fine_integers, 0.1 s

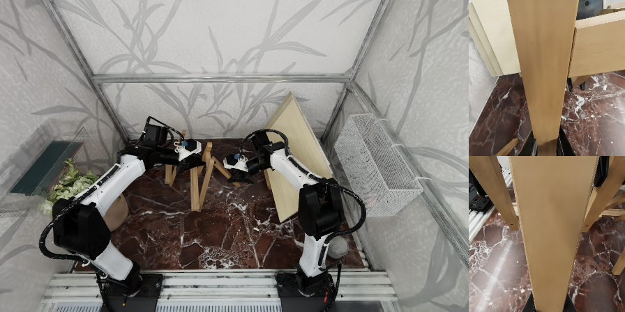R 334 -36 203, -11 83 -54, 98 17 6, 18. L 366 66 272, 19 -88 -45, -97 -10 -22, 18. Camera -119 -57 880, 64 0 -77, 0 -100 0
33350,-3571,20281,-14345,-17613,-8475,1842,36598,6563,27242,15869,-16388,12000,1798

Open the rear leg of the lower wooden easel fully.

33093,-5045,20491,-15172,-18012,-7665,576,36382,6920,26641,16438,-16684,10860,380
